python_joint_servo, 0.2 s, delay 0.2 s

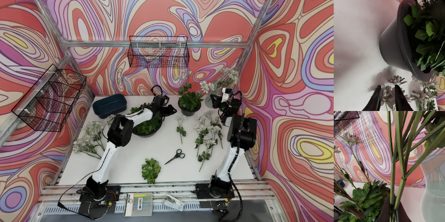R joints -20 117 66 53 -48 21, 538 -370 193, 89 46 0, 43 -83 -35, 4. L joints -34 142 113 -8 23 -41, 508 -114 68, 39 -73 -56, -24 -67 71, 22. Camera -145 -34 857, 64 -2 -77, -2 -100 1
right.servo_j([-0.342, 2.047, 1.144, 0.918, -0.835, 0.372])
right.gripper.move(0.004)
left.servo_j([-0.600, 2.484, 1.977, -0.134, 0.400, -0.718])
left.gripper.move(0.022)

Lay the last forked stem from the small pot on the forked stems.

right.servo_j([-0.343, 2.010, 1.140, 0.968, -0.808, 0.393])
right.gripper.move(0.002)
left.servo_j([-0.587, 2.377, 1.967, -0.038, 0.412, -0.691])
